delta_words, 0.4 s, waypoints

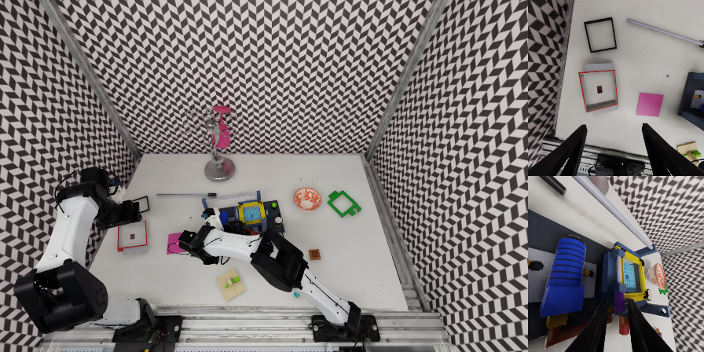R -107 808 422, 38 50 77, 69 -71 12, 28. L -461 713 393, -6 97 24, 96 0 27, 72. Camera 880, -1 77 63, 100 1 0

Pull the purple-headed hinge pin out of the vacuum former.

R left 1 up 2 away 2 tipaway 1 ccw 1 tipleft 1 close 1 L right 0 tipaway 0 close 1
